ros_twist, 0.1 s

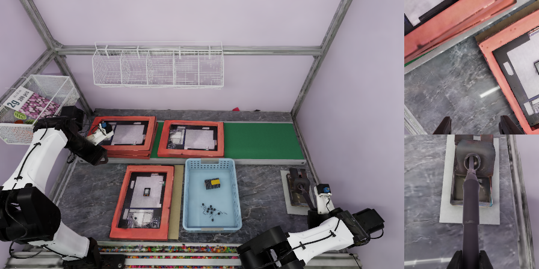R 149 -463 117, 59 -10 -80, -5 -99 9, 13. L 329 323 185, 21 -13 -97, -50 -87 1, 47. Camera -108 -61 873, 63 0 -78, 0 -100 1

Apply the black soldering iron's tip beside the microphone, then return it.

right_twist: {linear: {x: 0.074, y: 0.000, z: -0.028}, angular: {x: 0.02, y: 0.02, z: 0.03}}
right_gripper: {position: 0.000}
left_twist: {linear: {x: 0.000, y: 0.000, z: 0.000}, angular: {x: 0.00, y: 0.00, z: 0.00}}
left_gripper: {position: 0.048}
